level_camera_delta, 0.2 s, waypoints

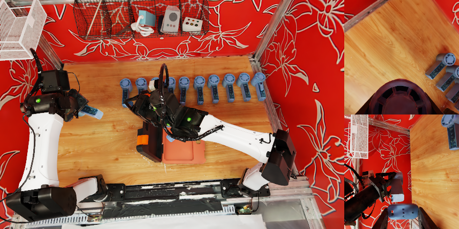R -145 593 352, -82 35 45, 40 92 2, 39. L -371 652 382, -23 85 47, 65 -23 73, 58. Camera 888, 0 88 47, 100 0 0

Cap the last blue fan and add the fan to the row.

R462498490503497514493 L518484518501496500460
